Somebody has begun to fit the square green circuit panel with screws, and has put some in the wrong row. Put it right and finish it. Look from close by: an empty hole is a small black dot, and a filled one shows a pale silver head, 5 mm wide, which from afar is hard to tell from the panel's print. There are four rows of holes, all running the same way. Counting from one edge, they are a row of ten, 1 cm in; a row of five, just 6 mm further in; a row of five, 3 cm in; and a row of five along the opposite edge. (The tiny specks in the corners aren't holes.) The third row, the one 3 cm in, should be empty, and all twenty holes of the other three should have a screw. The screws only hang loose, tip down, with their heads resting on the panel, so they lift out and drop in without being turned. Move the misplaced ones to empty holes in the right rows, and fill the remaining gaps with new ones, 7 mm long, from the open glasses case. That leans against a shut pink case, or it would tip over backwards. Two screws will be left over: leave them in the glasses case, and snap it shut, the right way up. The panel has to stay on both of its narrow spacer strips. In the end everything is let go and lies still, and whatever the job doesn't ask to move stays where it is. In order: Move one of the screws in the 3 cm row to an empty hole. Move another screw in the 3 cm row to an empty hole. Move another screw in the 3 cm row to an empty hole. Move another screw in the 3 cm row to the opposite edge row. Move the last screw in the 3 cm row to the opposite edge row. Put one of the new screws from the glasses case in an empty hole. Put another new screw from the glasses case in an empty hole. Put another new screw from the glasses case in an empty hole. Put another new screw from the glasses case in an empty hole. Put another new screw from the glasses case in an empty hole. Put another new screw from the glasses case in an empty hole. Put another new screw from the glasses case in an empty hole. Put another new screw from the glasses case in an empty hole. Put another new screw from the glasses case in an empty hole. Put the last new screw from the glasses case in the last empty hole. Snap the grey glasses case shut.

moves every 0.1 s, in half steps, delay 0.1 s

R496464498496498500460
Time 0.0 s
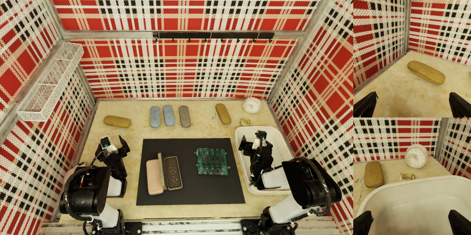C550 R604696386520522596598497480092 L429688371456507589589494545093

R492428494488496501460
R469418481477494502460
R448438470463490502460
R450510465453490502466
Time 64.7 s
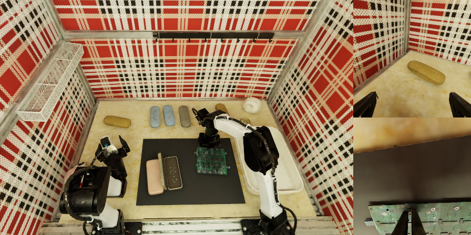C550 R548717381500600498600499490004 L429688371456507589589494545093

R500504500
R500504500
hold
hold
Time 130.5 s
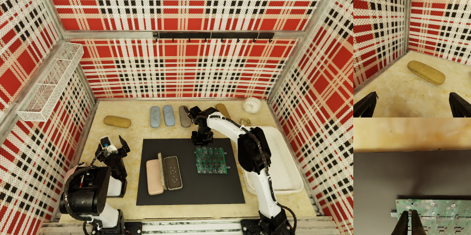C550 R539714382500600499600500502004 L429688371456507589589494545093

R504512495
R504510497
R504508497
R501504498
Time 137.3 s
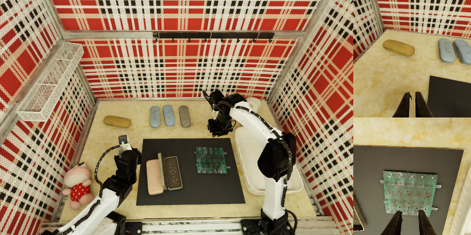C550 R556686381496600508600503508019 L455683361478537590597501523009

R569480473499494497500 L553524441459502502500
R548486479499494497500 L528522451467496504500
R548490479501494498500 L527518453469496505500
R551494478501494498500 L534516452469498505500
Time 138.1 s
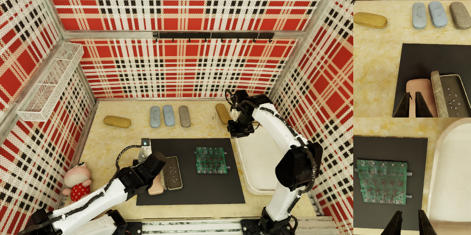C550 R576681376498600510600501509019 L478684348490564576600505509009

R559502484502494501500 L553504450468504502500
R545500489 L534502461476502504500
R545500489504494502500 L533508458472502502500
R546502487504492502500 L541514453470504503500
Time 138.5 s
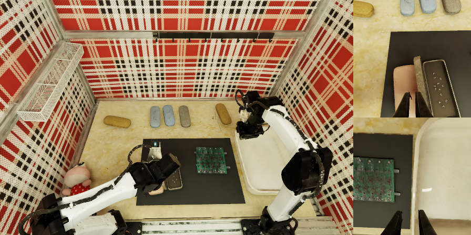C550 R586680375499599511600500508019 L488684343494573568600505503009

R553504483504492502500 L555514451465508503500
R561502483504494502500 L561522447462510501500
R561502485505492503500 L558530448460510501500
R551504487505492504500 L548532452462510501500
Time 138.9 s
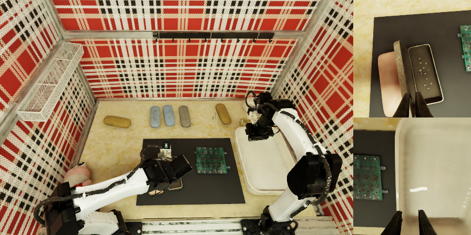C550 R595680373500599512600499509019 L498686338499581558600504496009

R546506487505490504500 L544540455463510502500
R537506489505490504500 L538542458468510502500
R529508490505490504500 L536542462472508502500
R519506493504492506500 L526534468477506502500
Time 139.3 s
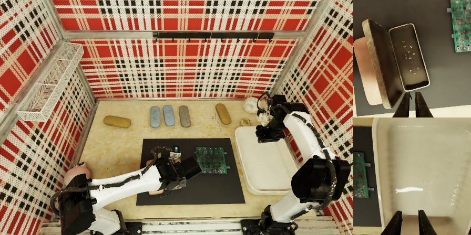C550 R606680370501599513600497510019 L507693331502591542599503488009

R513506495504492506500 L516528481485502499500
R509506495502492505500 L507526490491500500500
R507506495502494505500 L501526494
R504506495502494505500 L494532495
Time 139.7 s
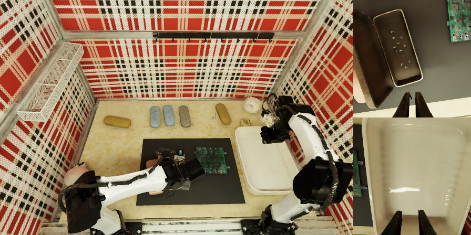C550 R610680370501599514599497511019 L511696330506593538599500486009

R503506495501496507500 L488534492497498507500
R501506494501496507500 L487532494497498505500
R501506494501496507500 L487530494497498505500
R501506494502496505500 L489528495497498505500
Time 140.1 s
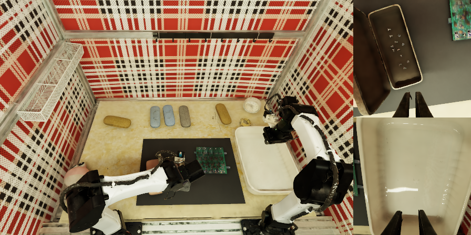C550 R612680370501599514599497512019 L511699330505593537599500486009

R496506494502496505500 L491522496497498505500
R493506497501496507500 L489518495497498505500
R490506497501498507500 L487514494497498507500
R490506497501498507500 L486514493497498507500
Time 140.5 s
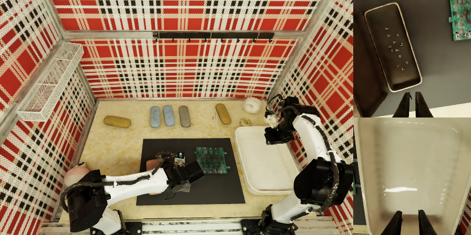C550 R614680369501599514599497512019 L511701330506593537599499486009

R489506499501498507500 L486512493497498507500
R489506499501498507500 L486512493497498507500
R492506498 L486512493497498507500
R494504499 L487510494497498507500
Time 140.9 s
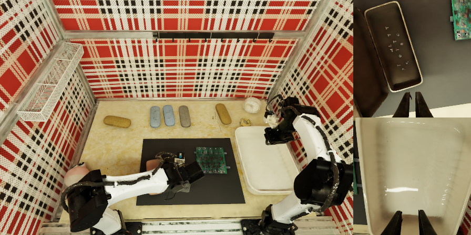C550 R613680369499599514599499513019 L511701330506593537599499487009

L491506496
L492502498
L496498500
hold
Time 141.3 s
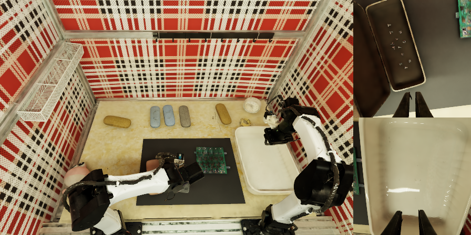C550 R612681369498599515599500513019 L510703329503593536599502487009

hold
L501496503
L504496502
L504496502
L503496504
L504496502
L503496504
L504496502
L504496502
L504496502
L502498501
L502498501
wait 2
L500500500500504500500
L500500500499506502500
L498500504495520506500
L497500507489534510500
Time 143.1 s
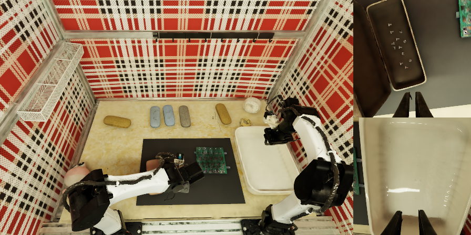C550 R612681369498599515599500513019 L510702329503593536599502486009

L499500506484546515500
L498504508481552517500
L498508504478556518500
L495512502475558519500
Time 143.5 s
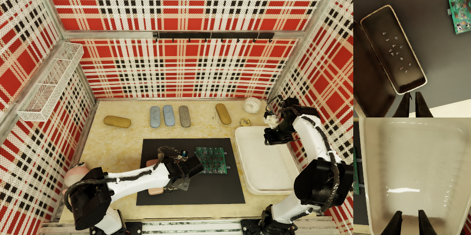C550 R612681369498599515599500513019 L510701332504595531595506469009

L495510502475558519500
L495510502475558519500
L495510502476558517500
L493508501476558517500
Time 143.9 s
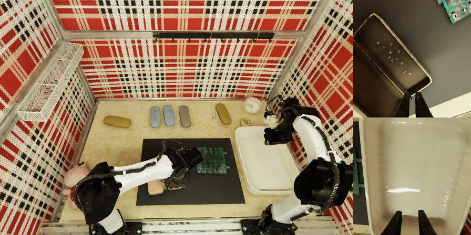C550 R612681369498599515599500513019 L510701335501598520582511444009

L491508500476558517500
L493508501473558518500
L491508500473558518500
L491510500473556518500
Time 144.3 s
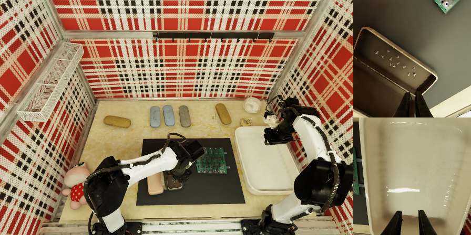C550 R612681369498599515599500513019 L510701338497599512564511424009

L488510497473556518500
L488508497473556518500
L487514496472556517500
L486518498472556517500
